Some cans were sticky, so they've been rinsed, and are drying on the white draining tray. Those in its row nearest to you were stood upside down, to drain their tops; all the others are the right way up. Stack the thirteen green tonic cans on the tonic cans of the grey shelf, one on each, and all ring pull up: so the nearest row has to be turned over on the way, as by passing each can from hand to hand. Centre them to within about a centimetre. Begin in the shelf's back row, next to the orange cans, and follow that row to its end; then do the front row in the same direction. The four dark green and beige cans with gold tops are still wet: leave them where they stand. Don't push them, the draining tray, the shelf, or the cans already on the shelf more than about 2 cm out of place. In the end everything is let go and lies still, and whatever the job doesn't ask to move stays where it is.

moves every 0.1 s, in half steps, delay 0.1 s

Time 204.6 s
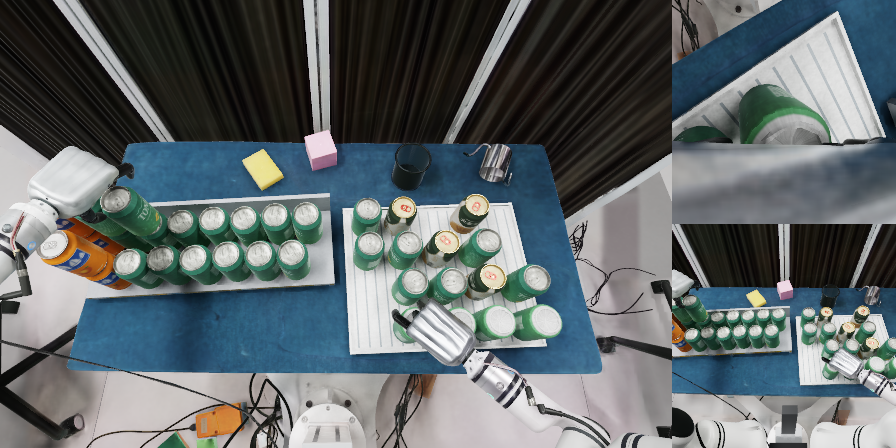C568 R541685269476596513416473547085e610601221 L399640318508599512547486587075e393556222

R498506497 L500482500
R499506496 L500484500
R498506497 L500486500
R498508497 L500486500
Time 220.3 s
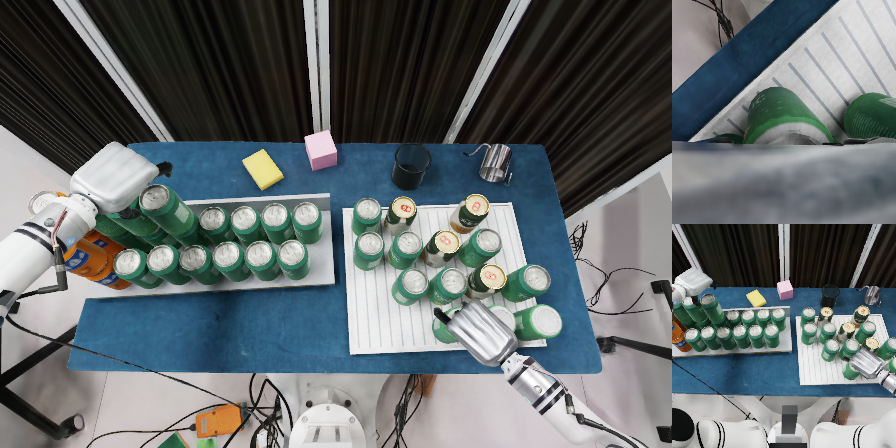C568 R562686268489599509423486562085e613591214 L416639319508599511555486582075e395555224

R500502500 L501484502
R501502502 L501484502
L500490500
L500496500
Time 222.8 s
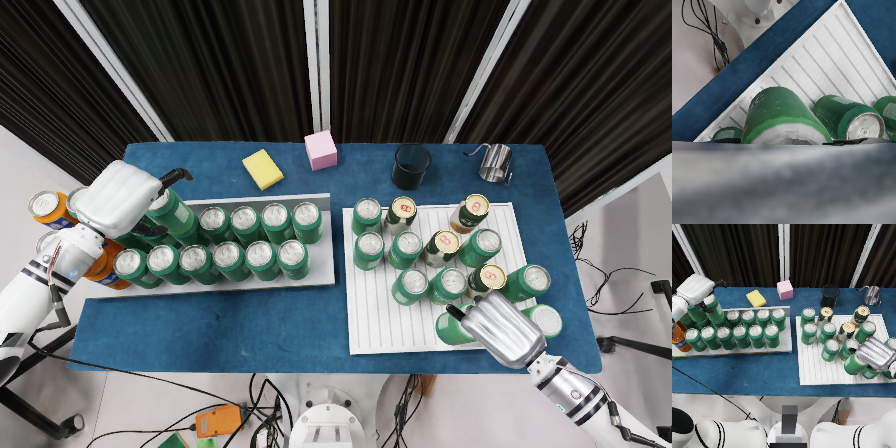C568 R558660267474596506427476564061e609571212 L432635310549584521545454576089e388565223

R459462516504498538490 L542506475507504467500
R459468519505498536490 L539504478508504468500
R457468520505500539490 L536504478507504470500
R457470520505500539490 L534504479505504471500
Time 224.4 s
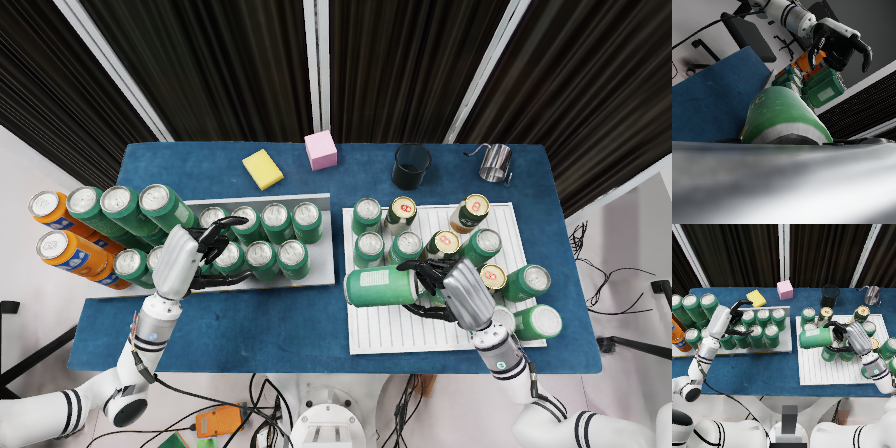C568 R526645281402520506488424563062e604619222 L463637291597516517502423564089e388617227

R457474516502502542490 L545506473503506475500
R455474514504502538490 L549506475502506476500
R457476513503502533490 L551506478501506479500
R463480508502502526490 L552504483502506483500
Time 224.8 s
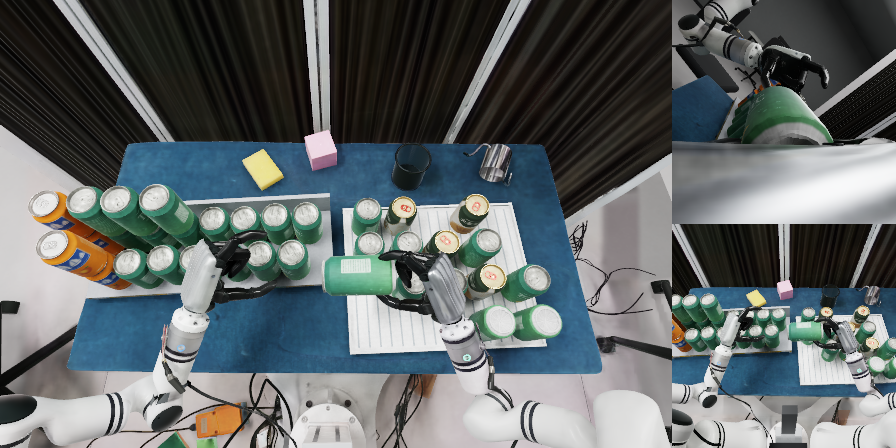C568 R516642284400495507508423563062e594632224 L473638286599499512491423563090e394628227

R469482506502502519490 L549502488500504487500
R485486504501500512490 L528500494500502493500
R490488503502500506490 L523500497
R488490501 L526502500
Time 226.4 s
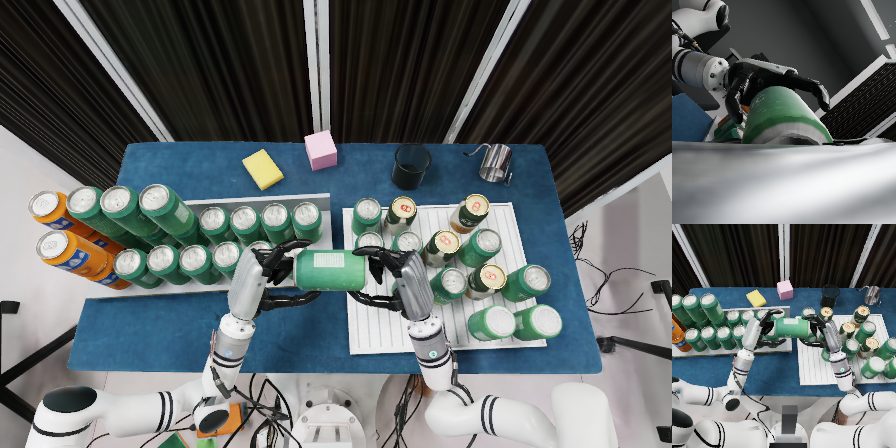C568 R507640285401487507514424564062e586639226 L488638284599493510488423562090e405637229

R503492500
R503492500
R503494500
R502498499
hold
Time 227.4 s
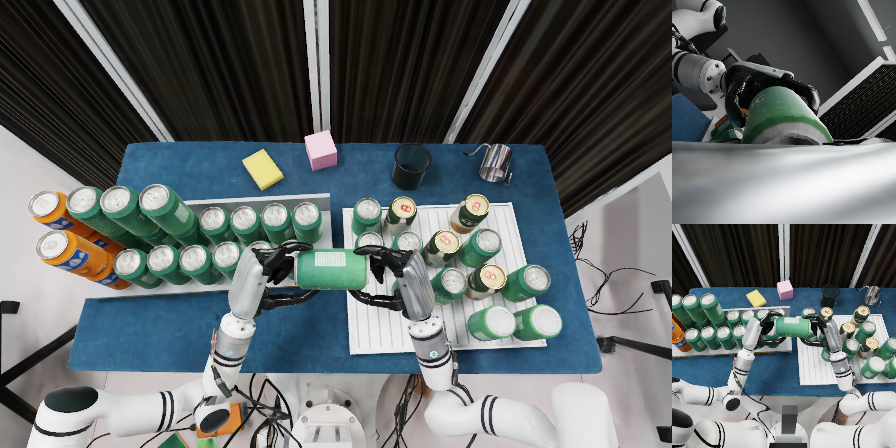C568 R507639285401486507516424563062e586639226 L488639285599493510488423563061e405638229

L497498500500500500460
L497498500502500499460
L497500500502500499460
hold
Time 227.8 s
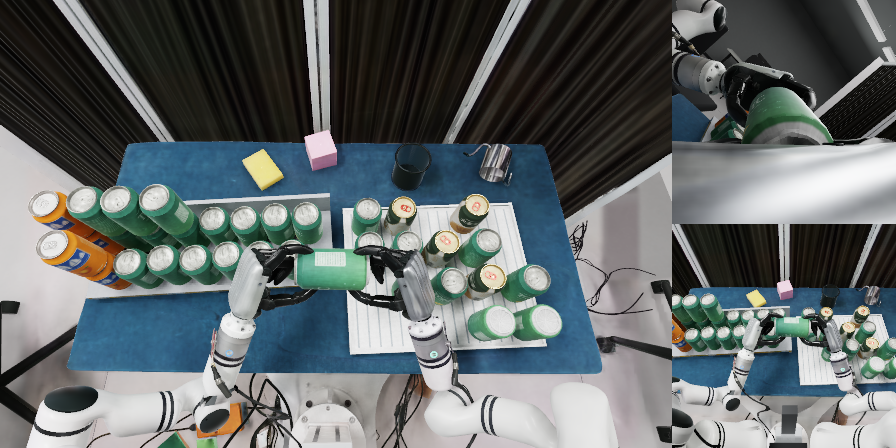C568 R507639285401486507515424563062e586639226 L488639285599493510488423563061e405638229

hold
hold
hold
R500500503498500501538
R500500503498500501538
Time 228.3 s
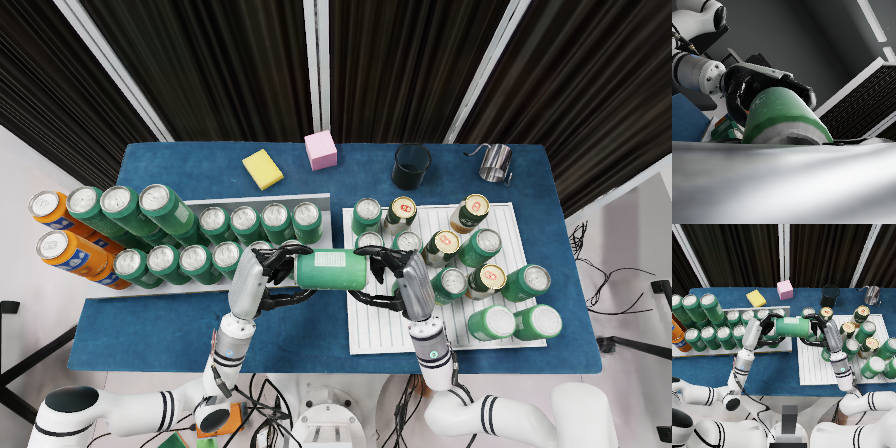C568 R507639285401486507515424563062e586639226 L488639285599493510488423562061e406638229

R501500502500500500523
R499500498501500502506
hold
hold
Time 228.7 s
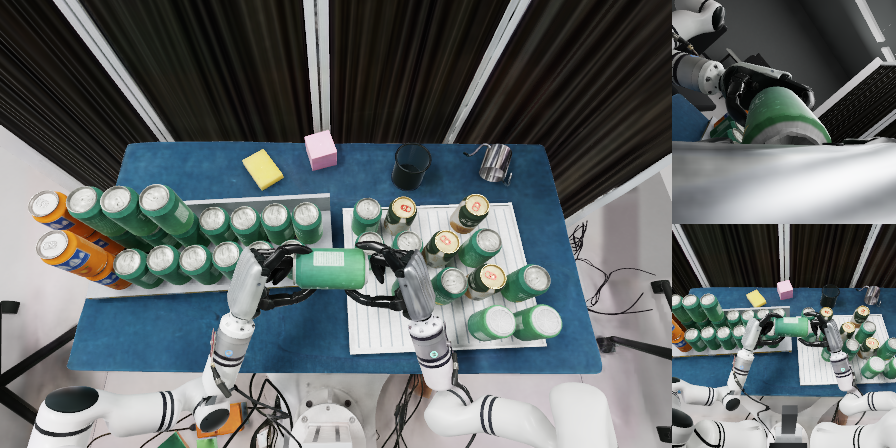C568 R507639285401485507516424563084e586639226 L488639285599493511488422562061e406638229

hold
R520502500 L496498498
R541502501 L489498499
R561504504500502497500 L480500500
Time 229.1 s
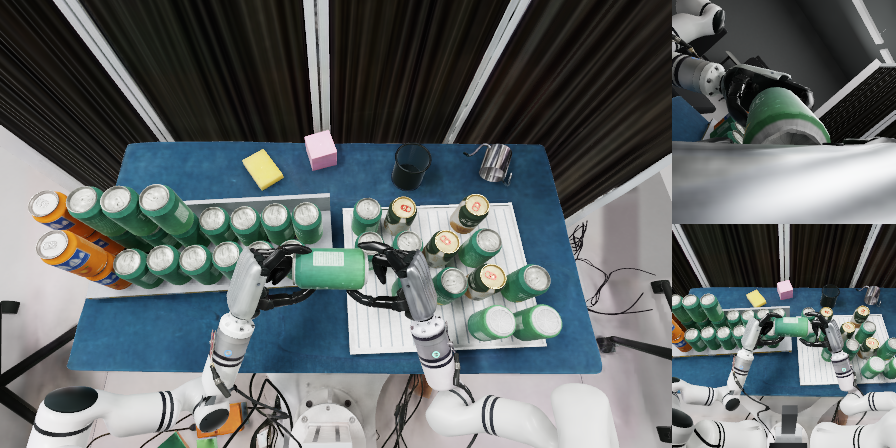C568 R511639285401484507517424563084e588637225 L487639285599493510488423562061e404637229

R567506502 L474498502500500503490
R570510502500502490500 L466500508499498511490
R568514503499504483500 L461500515498498517490
R564518504499504476500 L454504525498498527490
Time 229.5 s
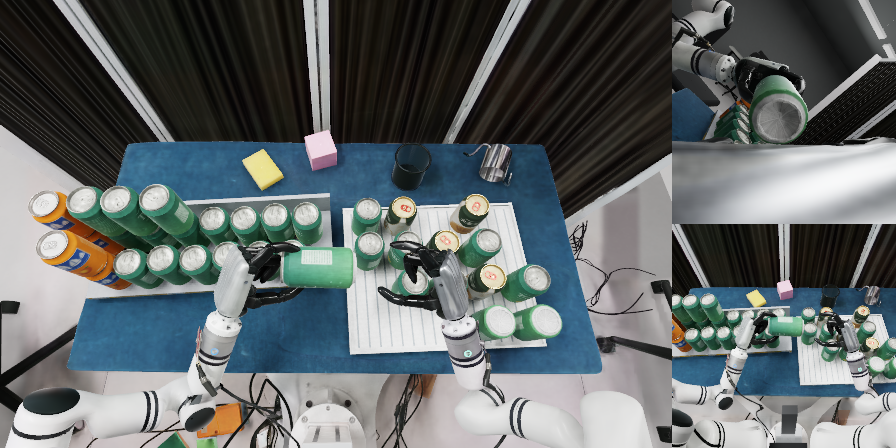C568 R525641286401491509513423563084e595631223 L481638286599499511493422563062e399631229

R558520503500504470500 L450506533497498535490
R548522503498506468500 L450504536495498536490
R540524502497506467500 L454502535497496538490
R533524500497504467500 L457502536495496539490
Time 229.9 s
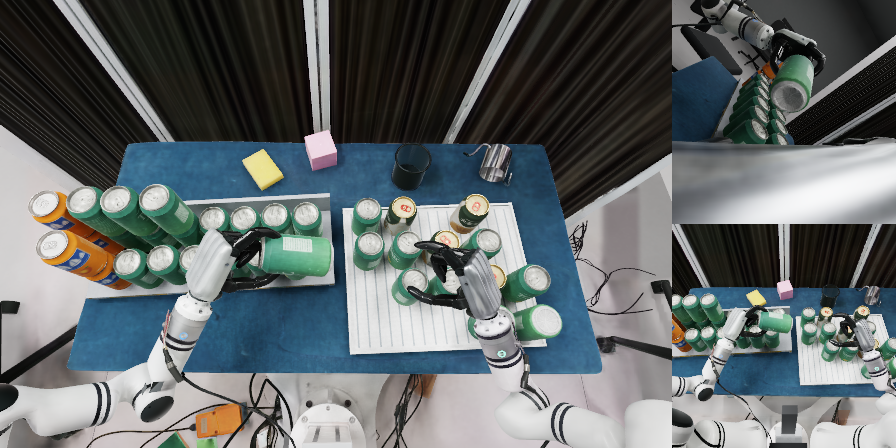C568 R535645286402513513498423563084e603622221 L471640293596525512512424564062e390615230

R528524501500502467500 L457502536494496538490
R526524500500502467500 L457500536497496538490
R524524502498504468500 L458500535497496538490
R524522502498504468500 L460498536497496538490
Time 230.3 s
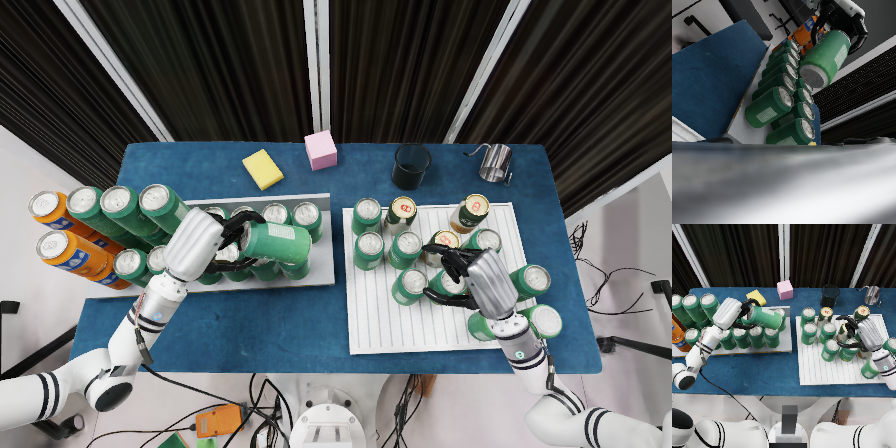C568 R541650287408536515481425564084e607613220 L463641300585551513530433568062e386597231

R524522502498502468500 L460498536497496538490
R522522503498502468500 L460498536498494540490
R521524501498504468500 L458498535497494538490
R523524500498504468500 L460496533497494535490
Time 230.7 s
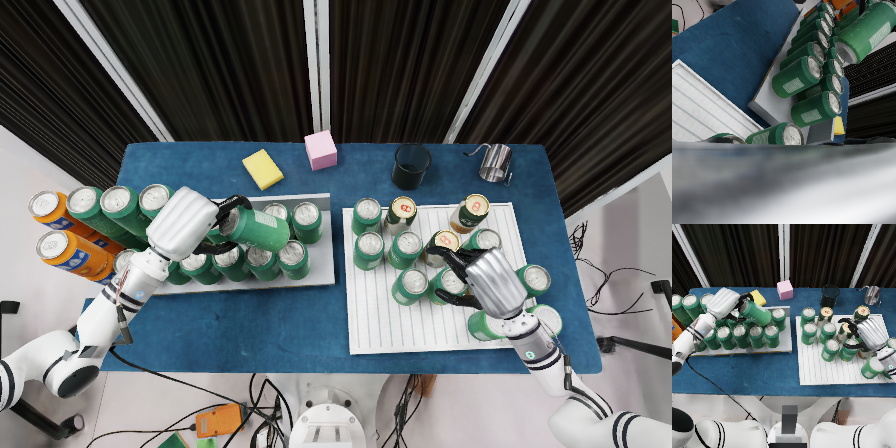C568 R546655288419557517466432565084e610604220 L455641306568572513545445571062e387581231

R524524502498502468500 L458498535499494538490
R522522503498502468500 L459500532497494538490
R524524502500502467500 L457498533497494538490
R524524502500502467500 L457498533497494538490
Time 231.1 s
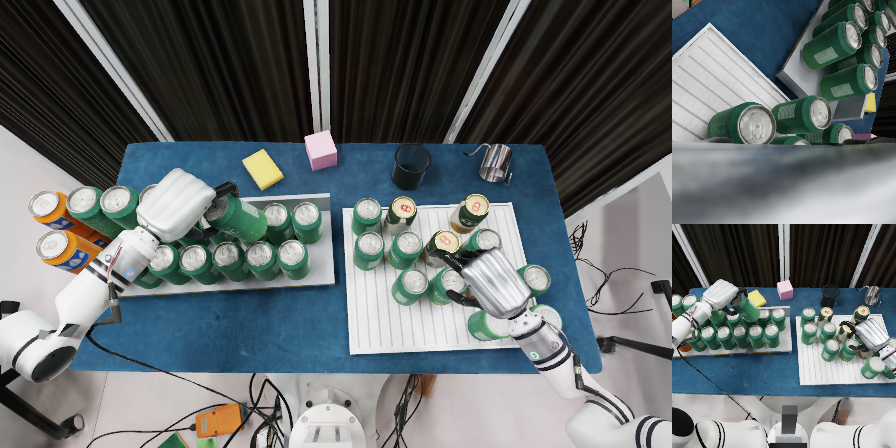C568 R550659288436574519452442565084e611597219 L447642312545588514555461573062e391568231

R527526502499502466500 L457500533497494538490
R527526502499502466500 L456504531497494535490
R527526502497502467500 L455504530497494532490
R516516501498502481500 L470502520497496520490
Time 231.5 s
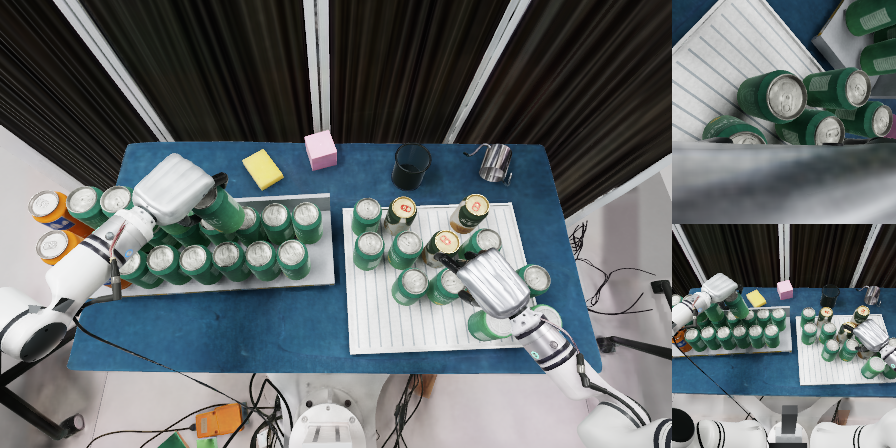C568 R556665289457588519439456566084e611591220 L439643318520597512561478576062e395561231

R513514500499502483500 L478504517498498514490
R516518501499500478500 L475510517499498516490
R514514502498500484500 L475510514500496513490
R511512501500500487500 L483512508499498506490
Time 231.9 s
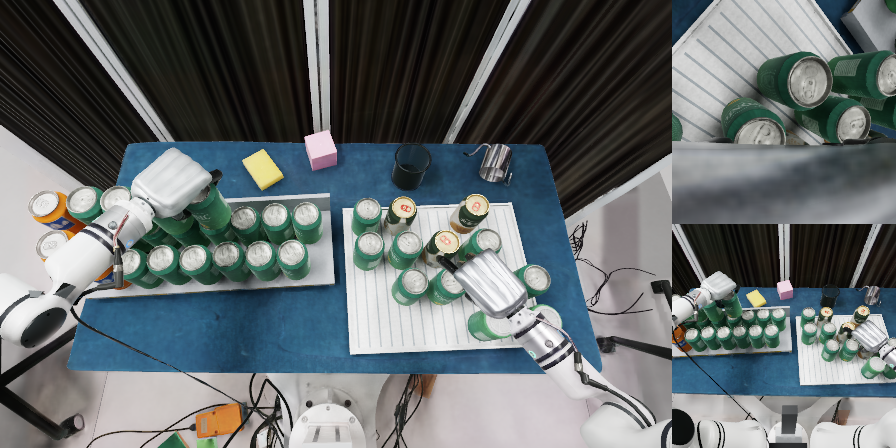C568 R558668289468593519434464566084e611588220 L435645320510599511562485577062e397560232

R508512501500500487500 L488512507
R508510501499502488500 L486512505
R508506501500502493500 L489510506500498503490
R506506501500500493500 L489510506
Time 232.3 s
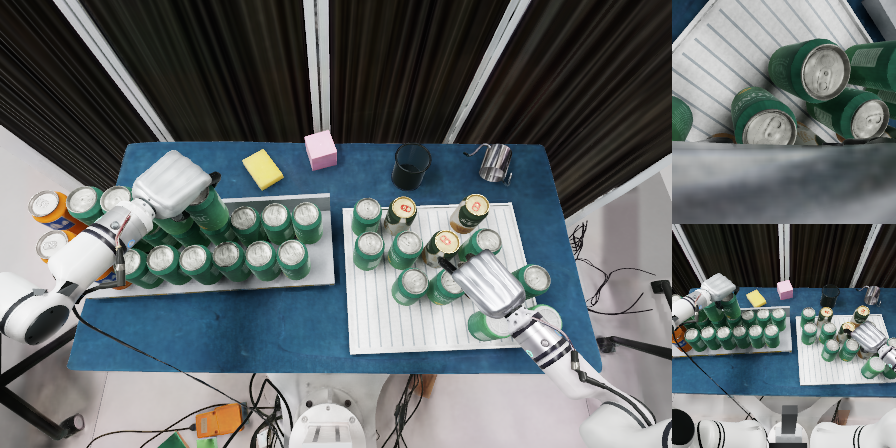C568 R560670289475595519432469567084e610586220 L434648320509599510563486577062e397561233

R507508502501500492500 L491510505
R507506502500500493500 L491510505
R503504500 L491504505
L492498506
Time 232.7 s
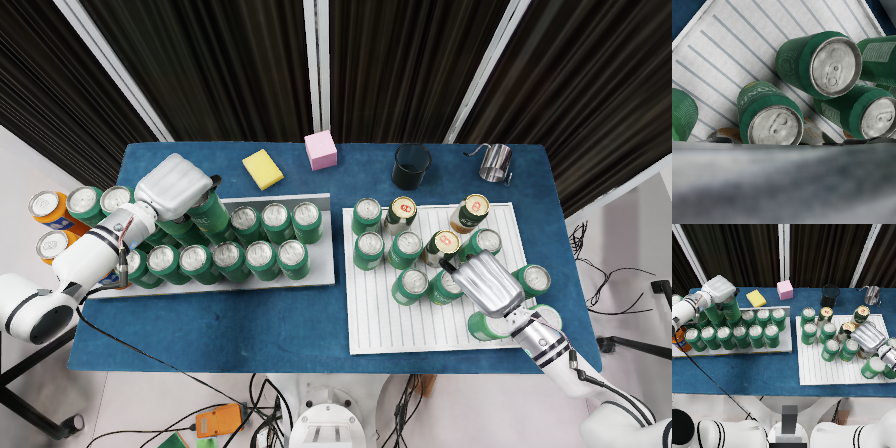C568 R561671289480596519431473567085e610586221 L434650320509599509563487577062e397562234

L492496506
L494496505
L494498505
L494498505
L495498504
hold
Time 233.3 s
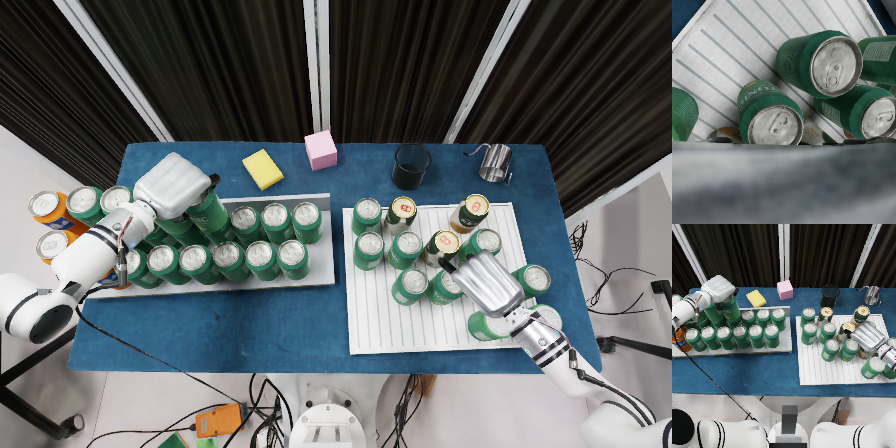C568 R561671289480596519431473567085e610586221 L433650321509599510563487577062e397562234

hold
hold
hold
R500514500 L498500501502500499528
R500530500 L498500501502500499528
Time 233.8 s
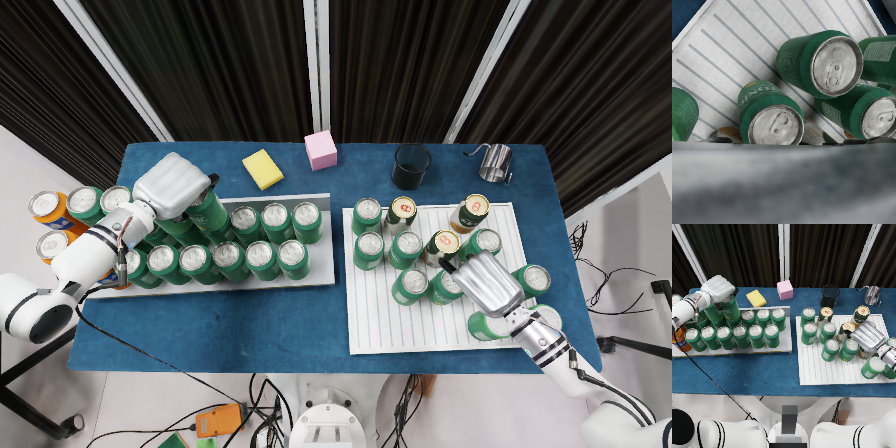C568 R561672289480596519431472567085e610588221 L433650321509599511562486577062e397562234

R500540500 L500500500500500500517
R500542500 L502504496498500501506
R499538498 L502504496
R499534498 L500504497
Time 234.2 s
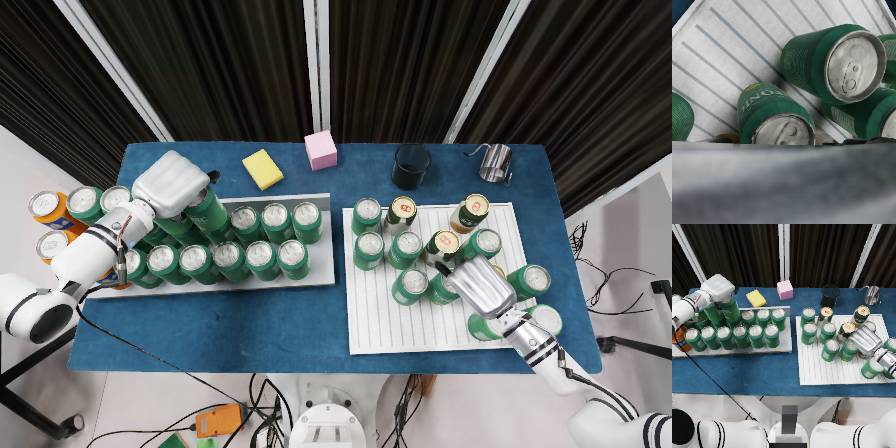C568 R561680289480596519431473567085e610594222 L433649321509599511562486577076e397562234

R499526498 L499484498
R500522500 L499466498
R500514500 L501456502
R499508498 L503462500
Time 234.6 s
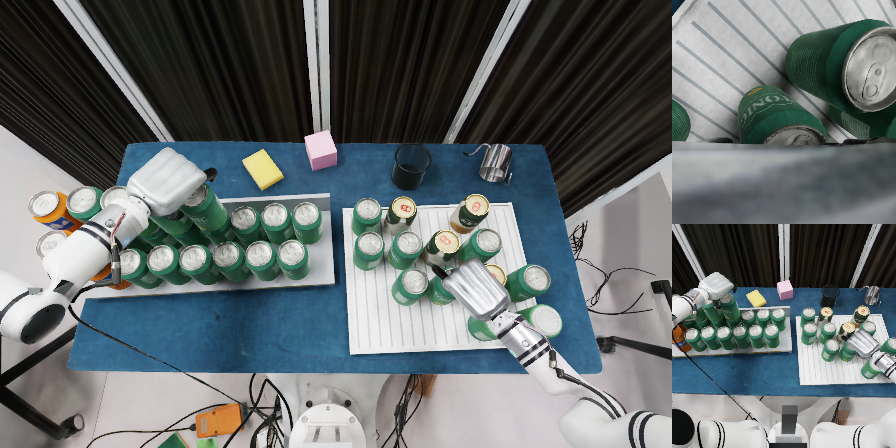C568 R561684290481596519431473567085e610598222 L432644321510599511561486578076e397559232

R499504498 L502470499
R499504498 L502478499
R502504499 L502482499
R502504499 L503484500
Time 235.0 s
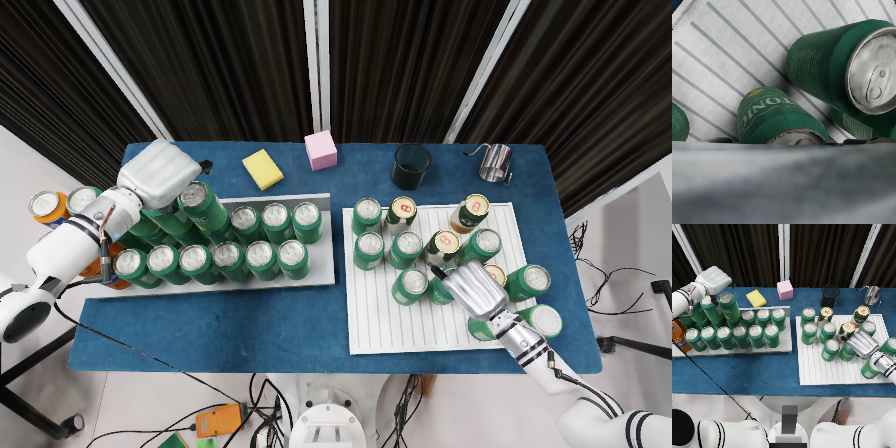C568 R561685289480596519431473567085e610599222 L432639321509599511561486578076e398556229

L503484500
R499502498 L502484499
R499504498 L500484500
L502492499
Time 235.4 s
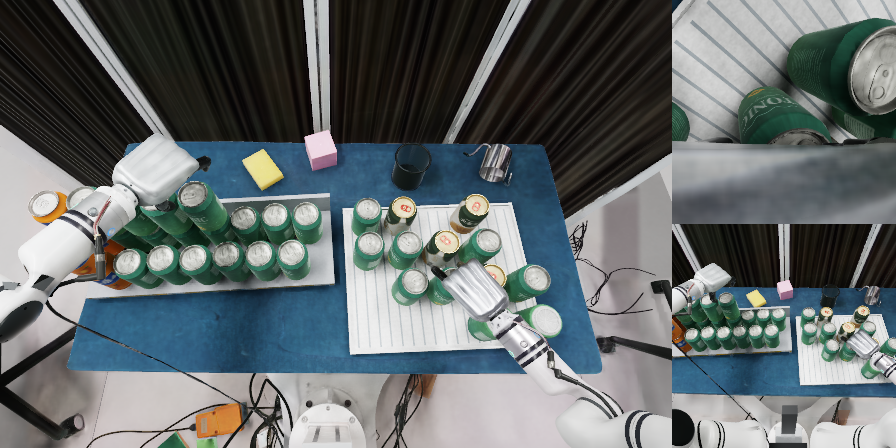C568 R561685289480596519431473567085e610600222 L432636321509599511562486578076e398554228

L501496502
hold
hold
hold
